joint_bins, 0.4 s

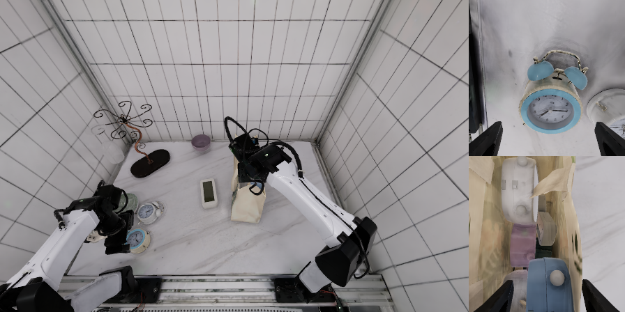R joints 37 94 98 -72 22 32, 331 -138 248, 51 -9 -85, -2 -100 10, 69. L joints 11 66 45 -70 0 -93, 157 335 86, -2 0 -100, 97 23 -2, 92. Camera -54 -59 800, 65 0 -76, 0 -100 0

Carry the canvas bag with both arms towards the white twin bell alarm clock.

126 126 116 140 127 126 193 128 128 128 128 128 128 255
